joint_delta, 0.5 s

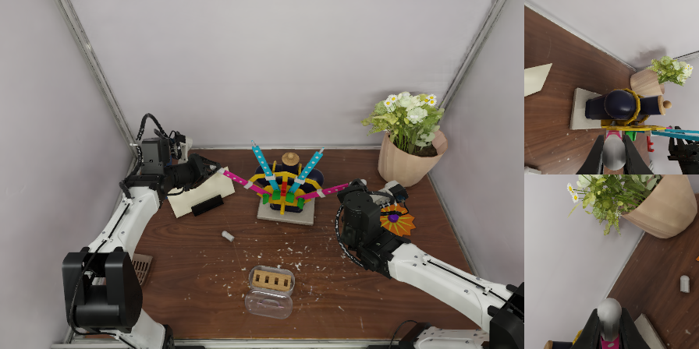R joints 36 74 45 15 53 65, 371 -200 247, 93 -28 -23, -34 -49 -80, 18. L joints 0 90 74 -19 43 -37, 437 190 248, 59 -68 -44, -8 -59 80, 19. Camera -126 46 885, 65 1 -76, 0 -100 -2

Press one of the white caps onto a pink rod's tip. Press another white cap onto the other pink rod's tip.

R510511501481455465482 L490483432575510444481
